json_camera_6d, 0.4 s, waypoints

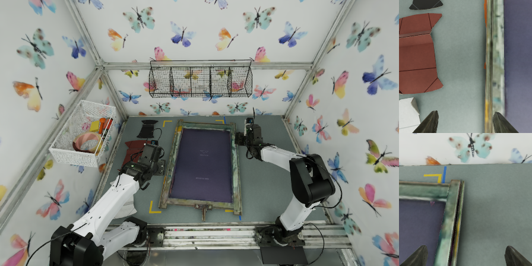R 252 12 947, -1 -28 96, 100 2 2, 81. L -210 150 791, -10 5 99, 99 10 9, 59. Camera 870, 0 -63 -78
{"right": {"position": [0.252, 0.012, 0.947], "rotation": [0.021, -0.959, -0.284, 1.000, 0.017, 0.018], "gripper": 0.081}, "left": {"position": [-0.210, 0.150, 0.791], "rotation": [0.098, -0.993, 0.063, 0.990, 0.103, 0.092], "gripper": 0.059}}

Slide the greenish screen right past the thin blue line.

{"right": {"position": [0.216, 0.002, 1.003], "rotation": [0.060, -0.997, -0.052, 0.997, 0.062, -0.047], "gripper": 0.066}, "left": {"position": [-0.162, 0.217, 0.833], "rotation": [0.074, -0.996, -0.043, 0.996, 0.076, -0.052], "gripper": 0.066}}
